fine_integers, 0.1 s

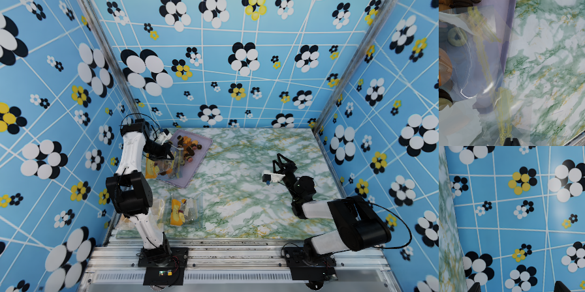R 369 -203 191, 94 32 8, -5 -11 99, 56. L 377 295 196, 17 -49 -85, -17 -87 47, 2. Camera -117 67 886, 63 0 -77, 0 -100 -1
36940,-20276,19091,10526,13466,15578,5597,37664,29473,19611,26143,-1674,2837,201

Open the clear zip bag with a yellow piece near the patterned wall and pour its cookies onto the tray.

36824,-20470,17877,11185,13749,15528,5580,39956,34538,18830,26656,-734,3478,0
